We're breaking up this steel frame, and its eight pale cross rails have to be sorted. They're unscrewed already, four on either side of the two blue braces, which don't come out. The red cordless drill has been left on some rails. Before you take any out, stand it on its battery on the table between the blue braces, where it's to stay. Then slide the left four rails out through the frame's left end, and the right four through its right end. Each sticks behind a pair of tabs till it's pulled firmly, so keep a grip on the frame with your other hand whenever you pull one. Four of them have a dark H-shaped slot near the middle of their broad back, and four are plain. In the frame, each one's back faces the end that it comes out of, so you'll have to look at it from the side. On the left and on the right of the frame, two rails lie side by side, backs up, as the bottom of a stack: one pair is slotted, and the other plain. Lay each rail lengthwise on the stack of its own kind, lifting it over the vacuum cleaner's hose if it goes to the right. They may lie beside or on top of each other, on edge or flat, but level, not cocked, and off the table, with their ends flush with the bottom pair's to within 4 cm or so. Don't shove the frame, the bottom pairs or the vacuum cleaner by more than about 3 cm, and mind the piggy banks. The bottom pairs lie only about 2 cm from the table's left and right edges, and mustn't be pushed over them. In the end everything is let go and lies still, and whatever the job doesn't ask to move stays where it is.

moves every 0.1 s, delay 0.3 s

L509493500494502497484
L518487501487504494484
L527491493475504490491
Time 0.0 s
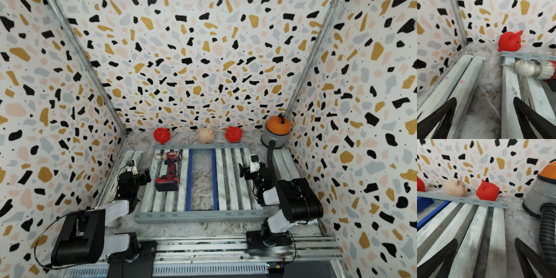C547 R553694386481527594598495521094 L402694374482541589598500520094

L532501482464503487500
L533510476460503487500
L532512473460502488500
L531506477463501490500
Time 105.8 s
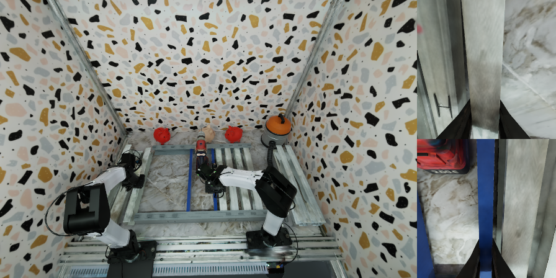C547 R505710354498597525600501504016 L401711360493597521600507501035

R501504499 L500497506
R501504499 L499497506
R501504499 L500498505
R501504499 L500498504
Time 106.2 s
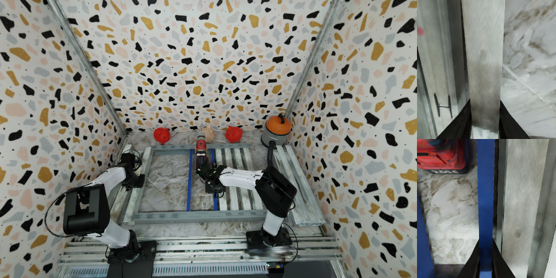C547 R505710354498597525600501504016 L401711360493597522600507501035

R500504498 L500498503
R500504498 L500498502
R501504499 L500499502
R501504499
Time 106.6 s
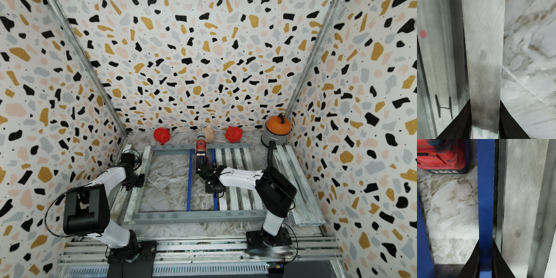C547 R505710354498597525600501504016 L401711361493597523600506502035

R501504499
R501504499
R501504499
R492467492499500498514 L499477497
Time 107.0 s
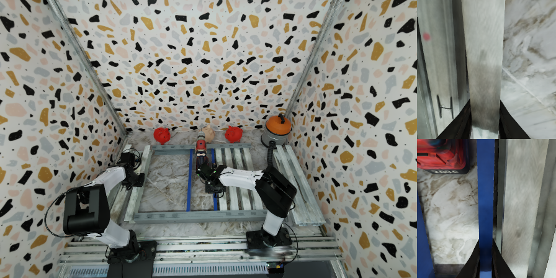C547 R505710354498597525600501504016 L401710362493597524600506502035

R482429484499500498506 L498454495
R487425486499498500500 L495443489498503499490
R496438493501498503500 L493446481495506498490
R524468500500498505500 L480468478493508498490
R541486506499497506500 L471486479492509498490
R551493511500496508500 L466502484494508498490
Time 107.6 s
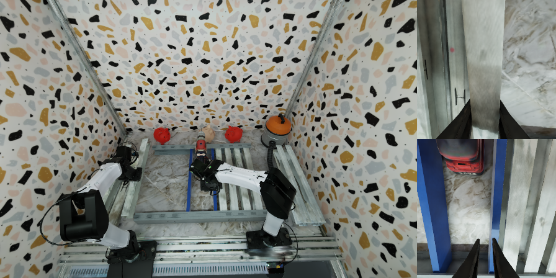C547 R500696351499597524600499508022 L400696365493595530600507502035

R551492513502493511500 L466509492496507498490
R547490516504491513500 L476520497497506498490
R545490517504490514500 L483527500498505498490
R544490519505490514500 L493530502499505498490
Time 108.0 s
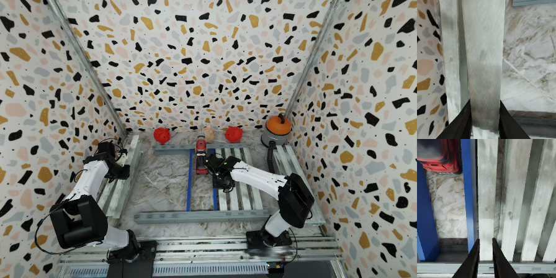C547 R518694351500598520600499505022 L389688361493596529600507501035

R544491519506489514500 L498534500499504498490
R545492519507489513500 L501535497498503497490
R546491520508489513500 L502534496497502497490
R545491521508490512500 L503528495497502497490
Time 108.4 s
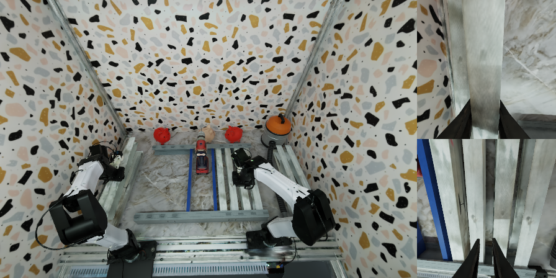C547 R539694354492598518600508504022 L382692361494596528600507499035

R545491522509491511500 L503524495497502497490
R538492520508493509500 L504518494497502497490
R532491521508494507500 L503515494497502497490
R521486522509496505500 L503514494497502497490
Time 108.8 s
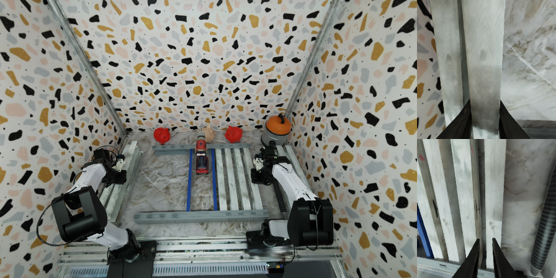C547 R559695358483597519599517502022 L383699360495596527600506499035

R514485521508497504500 L503514494497502497490
R505486518508498503500 L504514494496502497490
R501487516507498503500 L504514493496502497490
R498487515507498503500 L504513493496502498490
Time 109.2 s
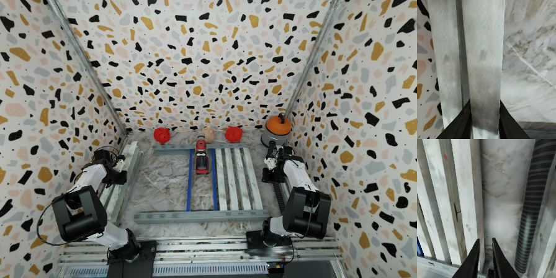C547 R571697360478596519598522501022 L383700361495596527600506499035

R498487515507498503500 L503509494498501498490
R498487515507499502500 L503506496
R499486515507499502500 L502504498
R499488513506499502500
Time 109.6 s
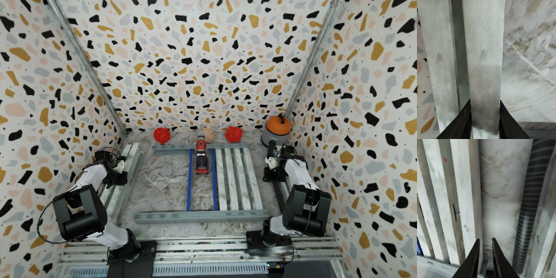C547 R572697360478596519597523502022 L383702360496597526600505497035

R499492509505499501500
R500497505
hold
hold
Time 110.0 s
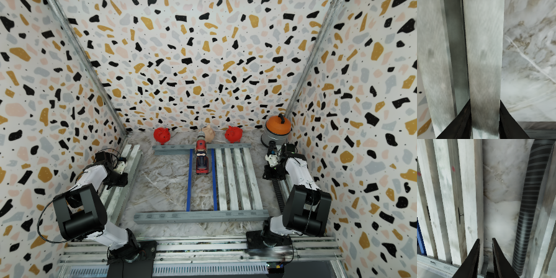C547 R572694363476594523597524504022 L383703359497597525600504497035

hold
hold
hold
hold
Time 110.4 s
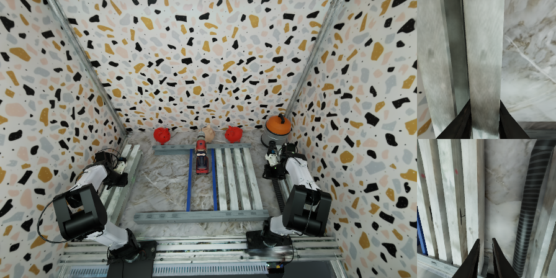C547 R572693364475594524597525505022 L383703359497597525600504497035

hold
R500501499499500500530 L501500500500500500515
R500501499499500500530 L501500500500500500515
R500501499499500500516 L501500500500500500514
L499499498
